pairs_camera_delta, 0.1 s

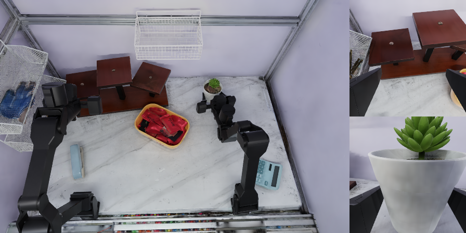R 179 -114 1064, -24 -82 52, 97 -19 14, 74. L -348 -63 801, -5 -39 92, 100 -1 5, 86. Camera 967, 2 -49 -87

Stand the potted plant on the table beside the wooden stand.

R: position x=+18 y=+16 z=+37 rotation rx=-0.1 ry=+1.0 rz=+1.8 grip=-7 | L: position x=+0 y=+0 z=+0 rotation rx=+0.1 ry=+0.0 rz=+0.0
